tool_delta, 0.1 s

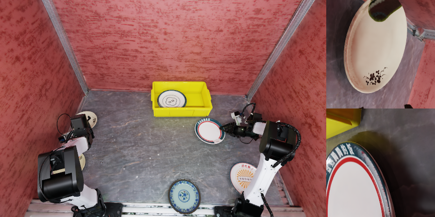R 392 864 555, -68 57 46, 68 73 10, 19. L -389 789 500, -38 62 69, -30 -79 54, 31. Camera 883, 3 78 63, 100 -4 0

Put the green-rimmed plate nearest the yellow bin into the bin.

R487508504494497504481 L500500500500500500499
